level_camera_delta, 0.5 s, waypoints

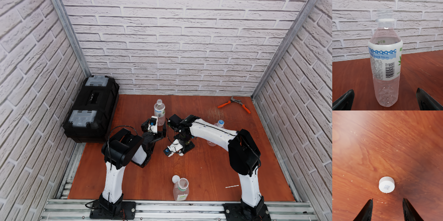R 106 841 414, -2 100 1, -54 -2 84, 45. L -37 791 557, 21 5 98, 98 1 -21, 92. Camera 897, 2 78 63, 100 -2 0

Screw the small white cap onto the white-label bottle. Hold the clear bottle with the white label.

R501507496498497496501 L497491501503499498501
